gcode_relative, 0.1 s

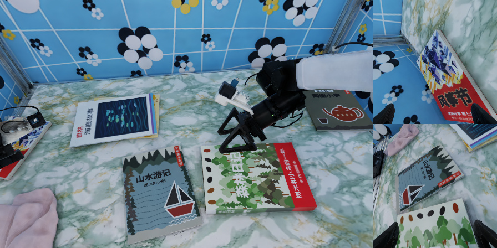R 349 -100 96, -14 82 -56, 88 -15 -45, 93. L 406 450 106, 69 30 -66, -58 -32 -75, 93. Camera 21 3 542, 65 -2 -76, -7 -100 -3

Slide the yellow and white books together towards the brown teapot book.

T1 G91 G1 X0.8 Y-2.7 Z0.1 A-0.5 B-0.2 C0.0 S93.2
T2 G91 G1 X0.0 Y0.0 Z0.0 A0.0 B0.0 C0.0 S93.2
